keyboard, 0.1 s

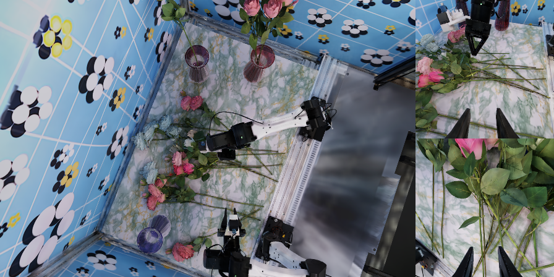R 58 1079 -4, -22 89 -40, -1 40 91, 27. L 87 990 -221, 1 47 88, 100 0 -2, 29. Camera 1210, 0 100 6, 100 0 0

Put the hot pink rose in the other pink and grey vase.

R> f1 s1 x1
